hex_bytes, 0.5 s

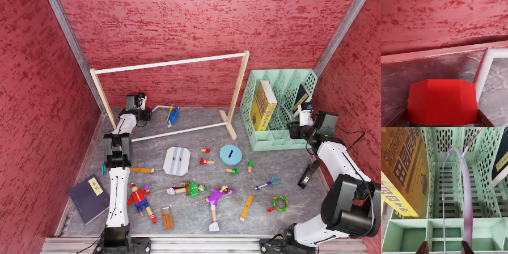R 466 676 570, -6 56 83, 100 0 6, 29. L -247 864 806, 17 68 72, 98 -6 -17, 63. Camera 890, 1 77 63, 100 -2 0

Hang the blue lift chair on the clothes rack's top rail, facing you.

800800800800800800AB89A69AA48D8138709C0C29
